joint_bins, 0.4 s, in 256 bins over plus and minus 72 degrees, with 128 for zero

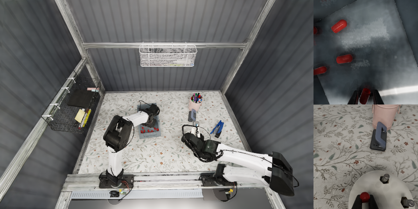R joints 57 62 36 -29 48 45, 237 -162 138, 82 -7 -56, -8 -100 1, 9. L joints -31 114 75 -36 -14 -13, 383 125 22, 35 7 -94, -25 -96 -16, 22. Camera -139 62 887, 64 0 -77, -2 -100 -1

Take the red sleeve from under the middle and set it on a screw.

128 128 129 127 128 128 11 128 128 128 128 128 128 56
